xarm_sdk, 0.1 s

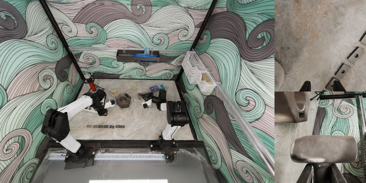R 383 -197 154, 55 81 -19, 17 12 98, 20. L 272 139 102, -1 -20 -98, -90 -43 10, 31. Camera -146 -61 882, 62 -10 -77, -12 -99 3
right.set_servo_cartesian([382.6, -197.1, 153.9, 101.1, -4.0, 145.0])
right.set_gripper_position(182)
left.set_servo_cartesian([272.3, 138.8, 101.6, 174.2, -9.9, -63.2])
left.set_gripper_position(283)

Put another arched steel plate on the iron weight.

right.set_servo_cartesian([382.7, -197.1, 154.1, 101.1, -4.1, 145.1])
right.set_gripper_position(0)
left.set_servo_cartesian([305.1, 164.7, 105.9, 172.7, -8.6, -53.4])
left.set_gripper_position(274)
